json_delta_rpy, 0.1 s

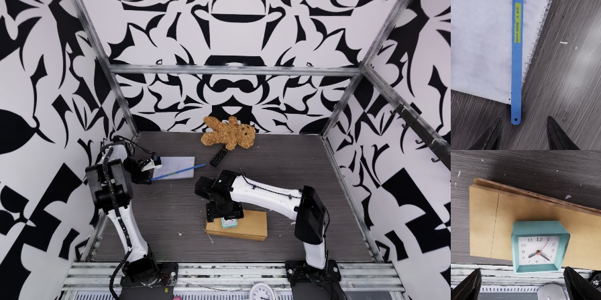R 169 28 121, -2 -4 -100, 11 -99 3, 86. L 398 390 39, 7 -34 -94, -93 -35 6, 49. Camera -123 53 885, 64 -4 -77, -2 -100 3

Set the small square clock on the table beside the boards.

{"right": {"position": {"x": -0.1, "y": -1.6, "z": -9.1}}, "left": {"position": {"x": -5.3, "y": -7.7, "z": 5.1}, "rotation": {"roll": -1.5, "pitch": 1.8, "yaw": 2.9}, "grip": 0.53}}
